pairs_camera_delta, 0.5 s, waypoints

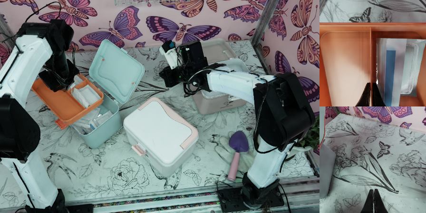R 9 -122 847, -62 -11 78, 73 -42 53, 0. L -324 -62 759, -21 46 86, 69 -56 47, 2. Camera 782, 0 -56 -83

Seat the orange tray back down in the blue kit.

R: position x=-8 y=+8 z=-46 rotation rx=-2.3 ry=-16.9 rz=+3.1 | L: position x=-1 y=-1 z=-4 rotation rx=+0.6 ry=+0.0 rz=-0.1 grip=-2
